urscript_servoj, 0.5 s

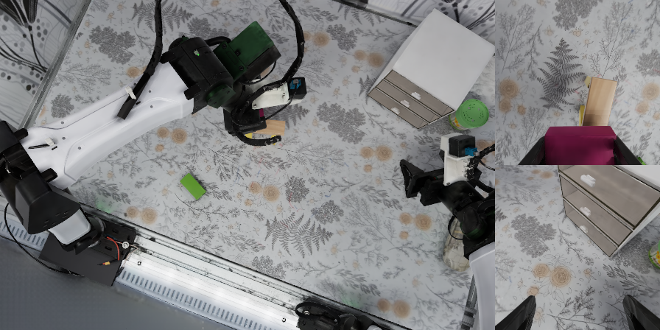R joints -18 94 51 -12 -38 -40, 394 -330 93, 64 43 -64, 56 -83 -1, 86. L joints -33 112 99 -61 12 29, 355 37 144, 16 -30 -94, -90 -44 0, 60. Camera 159 -21 768, 14 6 -99, 35 -94 0
servoj([-0.3224, 1.6332, 0.8940, -0.2146, -0.6577, -0.6928]) # right
rq_move(19) # right
servoj([-0.5814, 1.9480, 1.7277, -1.0560, 0.2035, 0.5000]) # left
rq_move(92) # left

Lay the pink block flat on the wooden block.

servoj([-0.3798, 2.0042, 0.8767, 0.6717, -0.4328, -0.1990]) # right
rq_move(16) # right
servoj([-0.6426, 2.0611, 1.9141, -1.1568, 0.2359, 0.6235]) # left
rq_move(129) # left
